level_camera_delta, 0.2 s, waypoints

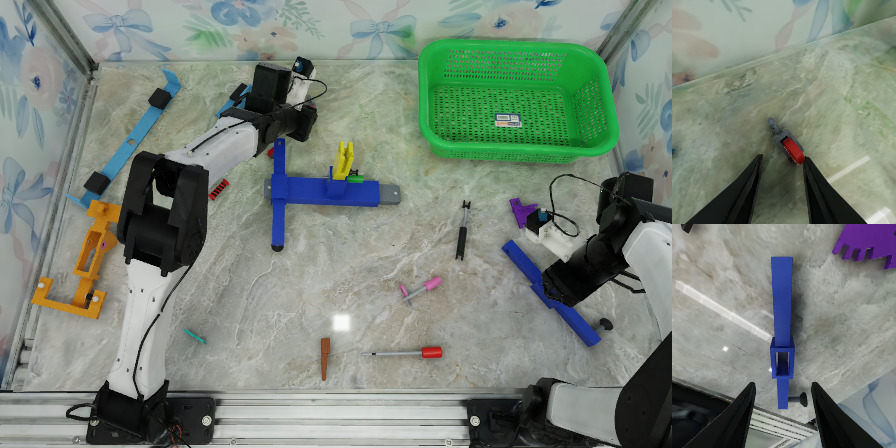R 379 772 218, 1 100 -1, 82 0 57, 59. L -76 820 604, 34 70 63, 88 -1 -47, 43. Camera 844, -1 92 39, 100 1 0

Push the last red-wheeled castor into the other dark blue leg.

R500500500500500500501 L502506507500499503501
